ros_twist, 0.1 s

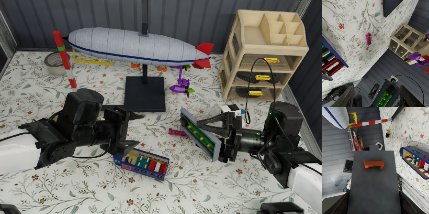R 199 -137 191, 26 96 -13, -17 -9 -98, 66. L 241 26 148, 41 -74 -54, 68 -15 72, 66. Camera -122 2 696, 63 -6 -78, -4 -100 5

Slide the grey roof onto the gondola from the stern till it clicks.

right_twist: {linear: {x: 0.000, y: 0.000, z: 0.000}, angular: {x: 0.00, y: 0.00, z: 0.00}}
right_gripper: {position: 0.055}
left_twist: {linear: {x: 0.012, y: 0.077, z: -0.053}, angular: {x: 0.37, y: 0.65, z: -0.03}}
left_gripper: {position: 0.066}
